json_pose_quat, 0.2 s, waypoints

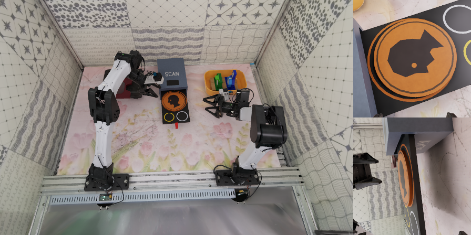R 350 -189 114, 39 88 -27, -10 -25 -96, 74. L 422 67 147, -16 -69 -70, -96 28 -5, 57. Camera -187 -10 941, 49 -2 -87, -4 -100 0
{"right": {"position": [0.350, -0.189, 0.114], "rotation": [0.591, -0.780, 0.161, -0.130], "gripper": 0.074}, "left": {"position": [0.422, 0.067, 0.147], "rotation": [0.292, 0.545, -0.745, 0.249], "gripper": 0.057}}

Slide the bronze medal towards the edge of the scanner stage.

{"right": {"position": [0.341, -0.175, 0.116], "rotation": [0.632, -0.750, 0.154, -0.123]}, "left": {"rotation": [0.295, 0.543, -0.745, 0.252], "gripper": 0.056}}
